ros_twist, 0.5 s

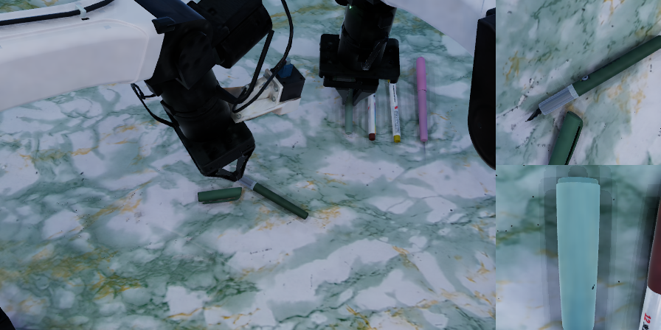R 411 -88 18, -1 0 -100, 1 -100 0, 10. L 248 66 86, 0 -24 -97, -83 -55 13, 39. Camera -109 9 707, 49 5 -87, 10 -100 0

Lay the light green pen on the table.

right_twist: {linear: {x: 0.001, y: -0.001, z: -0.002}, angular: {x: -0.01, y: 0.00, z: 0.00}}
right_gripper: {position: 0.000}
left_twist: {linear: {x: -0.006, y: 0.012, z: -0.007}, angular: {x: 0.29, y: -0.07, z: -0.49}}
left_gripper: {position: 0.040}
